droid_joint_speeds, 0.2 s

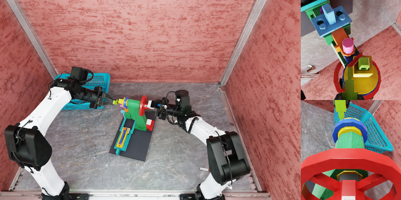R joints 16 93 56 16 -51 -47, 379 -62 211, 36 90 -25, 85 -20 49, 28. L joints -9 103 97 -57 46 -85, 387 114 237, 18 -76 -62, 84 -21 50, 16. Camera -123 -66 882, 63 -1 -78, 0 -100 1

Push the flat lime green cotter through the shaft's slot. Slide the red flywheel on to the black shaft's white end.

[0.00, 0.00, 0.00, 0.00, 0.00, 0.00, 0.77, 0.00, 0.06, 0.11, -0.06, 0.00, 0.00, 0.89]
